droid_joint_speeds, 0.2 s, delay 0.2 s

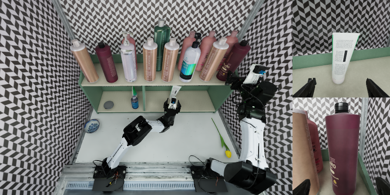R joints -25 69 75 1 -19 3, 386 -413 485, 99 -9 10, -9 -100 -1, 93. L joints -54 135 85 52 -39 1, 447 -127 169, 97 -24 1, -25 -97 3, 77. Camera -110 65 899, 63 1 -78, 0 -100 -1

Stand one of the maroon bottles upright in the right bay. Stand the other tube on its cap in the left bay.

[0.02, 0.10, 0.13, -0.04, 0.02, 0.00, 0.01, 0.03, 0.06, 0.13, -0.11, 0.04, -0.03, 0.19]
